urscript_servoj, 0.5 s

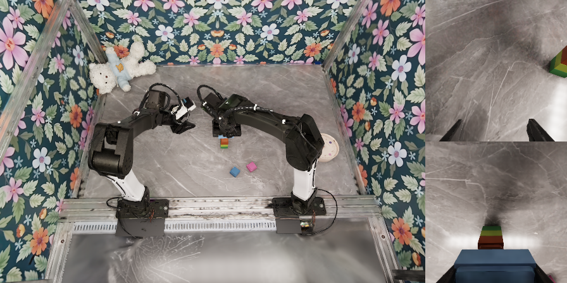R joints 50 109 91 -63 10 47, 281 -27 103, 22 -2 -98, 2 -100 2, 63. L joints -11 95 53 -13 41 43, 352 125 87, 29 -72 -64, -92 -38 2, 60. Camera -197 32 959, 46 0 -89, -2 -100 0
servoj([0.8657, 1.9095, 1.5833, -1.0994, 0.1790, 0.8283]) # right
rq_move(85) # right
servoj([-0.1848, 1.6666, 0.9247, -0.2265, 0.7075, 0.7418]) # left
rq_move(92) # left

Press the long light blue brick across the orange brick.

servoj([0.8793, 1.9147, 1.5366, -1.0516, 0.1777, 0.8395]) # right
rq_move(195) # right
rq_move(89) # left
